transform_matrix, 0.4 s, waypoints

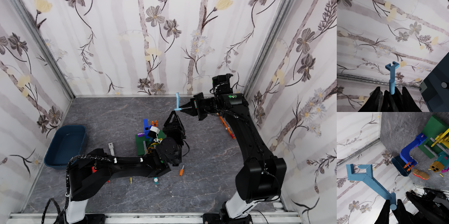R 374 -125 317, 30 81 -50, -62 -23 -75, 9. L 350 -91 299, 99 -4 14, -11 38 92, 28. Camera -128 -65 903, 64 0 -77, 0 -100 0
right matrix: 0.725 -0.623 0.295 0.374 -0.533 -0.234 0.814 -0.125 -0.438 -0.747 -0.501 0.317; gripper: 0.009
left matrix: 0.087 -0.114 0.990 0.350 0.924 0.380 -0.038 -0.091 -0.372 0.918 0.139 0.299; gripper: 0.028

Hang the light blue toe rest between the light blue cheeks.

right matrix: 0.724 -0.623 0.296 0.374 -0.533 -0.234 0.813 -0.125 -0.437 -0.746 -0.502 0.317; gripper: 0.000
left matrix: 0.090 -0.114 0.989 0.370 0.924 0.379 -0.041 -0.093 -0.371 0.918 0.139 0.301
